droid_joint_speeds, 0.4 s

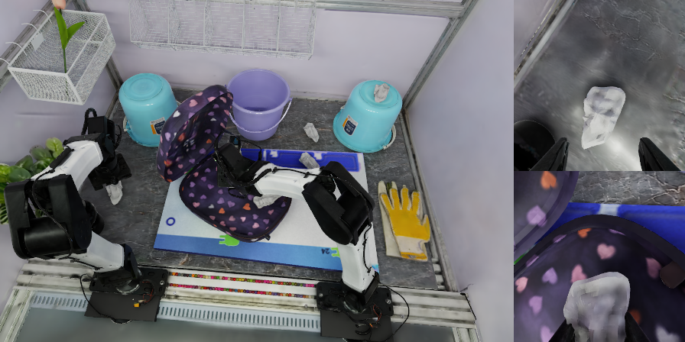R joints 53 116 75 -11 13 38, 337 74 55, 55 34 -77, 24 -94 -24, 38. L joints 14 84 53 -45 -16 -22, 268 420 79, 15 31 -94, 64 -75 -15, 58. Camera -154 -32 865, 53 2 -85, 7 -100 2

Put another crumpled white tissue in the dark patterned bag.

[0.00, 0.01, 0.00, 0.00, 0.00, 0.00, 0.63, 0.01, 0.01, 0.01, 0.00, 0.01, 0.01, 0.37]
